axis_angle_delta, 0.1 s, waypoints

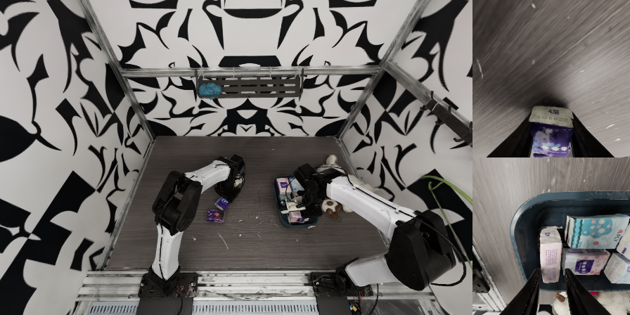R 236 -206 86, 0 -1 -100, 100 6 0, 32. L 331 104 21, -2 1 -100, -61 -80 0, 41. Camera -54 65 801, 63 0 -78, 0 -100 0

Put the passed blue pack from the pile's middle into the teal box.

right position: 0.0 0.5 4.0; rotation: 0.54 0.62 -0.57 5.9; gripper: 3.2
left position: 0.5 0.0 5.5; rotation: -0.95 0.16 0.27 9.3; gripper: 3.1
